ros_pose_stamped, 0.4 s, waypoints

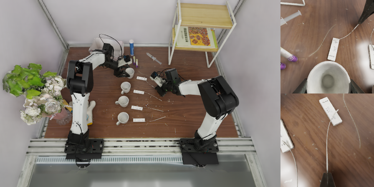R 356 -101 25, 42 48 -77, 77 -64 2, 1. L 462 84 61, 0 -78 -63, -100 0 0, 61. Camera -150 15 874, 48 -1 -88, -1 -100 1
right_pose: {position: {x: 0.3557, y: -0.1009, z: 0.0254}, orientation: {x: -0.852, y: -0.402, z: -0.308, w: 0.136}}
right_gripper: {position: 0.0007}
left_pose: {position: {x: 0.4620, y: 0.0837, z: 0.0606}, orientation: {x: 0.638, y: -0.638, z: 0.306, w: 0.304}}
left_gripper: {position: 0.0612}

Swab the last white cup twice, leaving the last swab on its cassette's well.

right_pose: {position: {x: 0.3528, y: -0.1014, z: 0.0193}, orientation: {x: -0.855, y: -0.403, z: -0.300, w: 0.134}}
right_gripper: {position: 0.0000}
left_gripper: {position: 0.0563}
